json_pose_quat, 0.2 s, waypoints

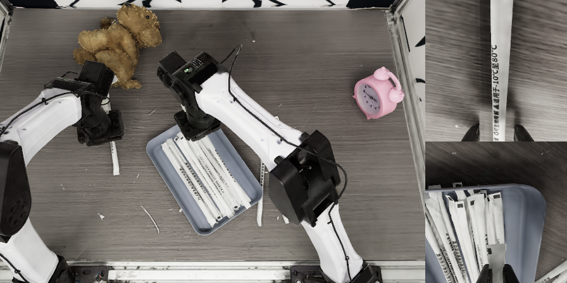R 332 -7 85, -4 -2 -100, 49 -87 0, 8. L 340 231 16, -1 0 -100, 21 -98 0, 27. Camera 52 -29 843, 32 0 -95, 0 -100 0
{"right": {"position": [0.332, -0.007, 0.085], "rotation": [0.006, 0.966, 0.256, -0.020], "gripper": 0.008}, "left": {"position": [0.340, 0.231, 0.016], "rotation": [0.000, 0.994, 0.108, -0.003], "gripper": 0.027}}

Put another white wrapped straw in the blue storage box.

{"right": {"position": [0.337, 0.004, 0.054], "rotation": [0.001, 0.958, 0.288, -0.010], "gripper": 0.006}, "left": {"position": [0.336, 0.231, 0.010], "rotation": [-0.003, 0.994, 0.109, -0.007], "gripper": 0.026}}
